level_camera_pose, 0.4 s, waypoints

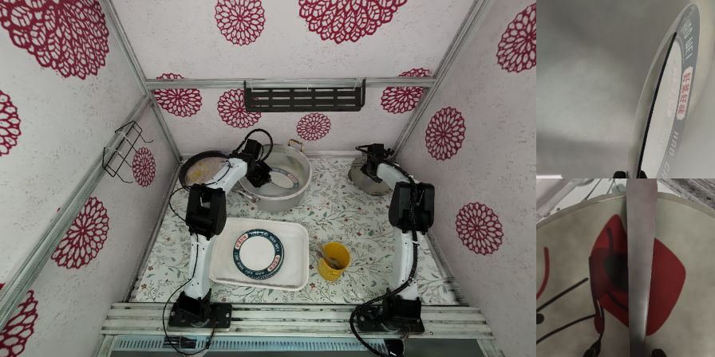R 483 800 700, 40 76 52, 69 13 -71, 29. L -16 757 632, 46 83 31, 67 -55 50, 4. Camera 857, -2 76 64, 100 2 0
R621700425540576552569513429029 L496689408546583531567445550004

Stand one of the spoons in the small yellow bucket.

R622700425541575551567513427029 L496689408546583531567445550000
